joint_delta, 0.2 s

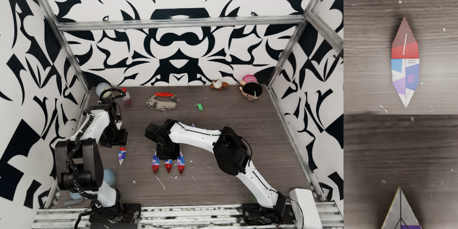R joints 60 139 116 -68 0 58, 237 98 21, -1 0 -100, 3 -100 0, 32. L joints 6 90 64 -63 0 4, 264 327 98, -1 0 -100, 2 -100 0, 57. Camera -148 70 882, 60 1 -80, 1 -100 -1

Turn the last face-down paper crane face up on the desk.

R501499483512502501516 L500500500500500500501
